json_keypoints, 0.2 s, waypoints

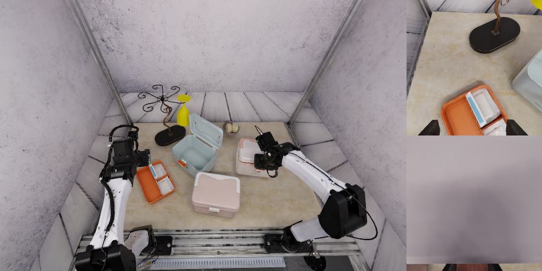R 317 -226 155, 34 -6 -94, -14 -99 1, 31. L 329 349 245, 75 5 -65, 7 -100 0, 59. Camera -121 75 900, 65 -2 -76, -2 -100 1
{"right": {"points": [276.4, -219.4, 267.5, 320.8, -201.0, 154.7, 313.6, -251.2, 155.1]}, "left": {"points": [238.5, 342.8, 323.9, 331.7, 309.2, 245.4, 326.3, 388.4, 245.2]}}

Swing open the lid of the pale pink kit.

{"right": {"points": [288.9, -223.6, 313.8, 323.8, -206.1, 197.8, 317.5, -254.1, 198.8]}, "left": {"points": [238.8, 342.6, 323.8, 332.1, 309.1, 245.3, 326.4, 388.6, 245.2]}}
